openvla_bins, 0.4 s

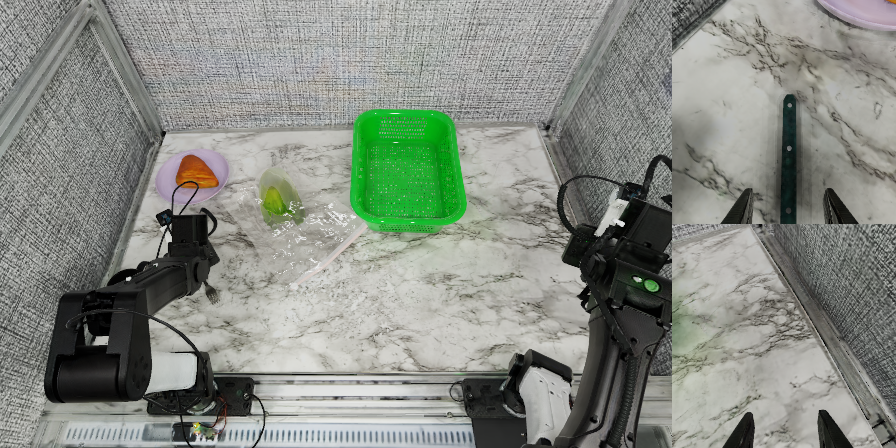R 449 30 725, 34 -21 92, 90 34 -26, 36. L -338 72 948, -38 -4 92, 82 -48 31, 41. Camera 863, -3 -56 -83

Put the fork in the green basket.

128 128 128 128 128 128 101 128 133 136 128 128 128 112
